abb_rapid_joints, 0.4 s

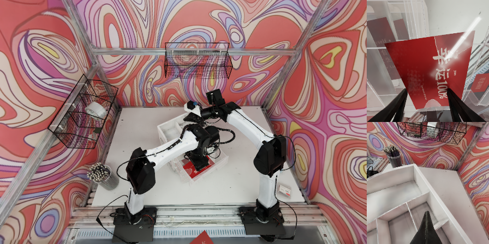R joints 29 116 111 -39 -49 -45, 393 58 268, 5 89 -45, 99 1 13, 0. L joints -56 109 102 -84 2 5, 201 11 157, -5 -1 -100, -86 -51 4, 66. Camera -123 75 879, 63 -1 -77, -1 -100 0
T_ROB_R: MoveAbsJ [29.0,116.1,110.8,-38.9,-48.8,-45.0], vmax, fine, tool0;
T_ROB_R: g_MoveTo 0.0;
T_ROB_L: MoveAbsJ [-55.6,109.4,102.4,-84.2,1.8,5.4], vmax, fine, tool0;
T_ROB_L: g_MoveTo 66.3;

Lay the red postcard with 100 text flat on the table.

T_ROB_R: MoveAbsJ [28.8,117.6,109.5,-41.6,-47.5,-45.4], vmax, fine, tool0;
T_ROB_L: MoveAbsJ [-55.7,109.9,102.8,-84.5,4.3,6.2], vmax, fine, tool0;
T_ROB_L: g_MoveTo 65.6;
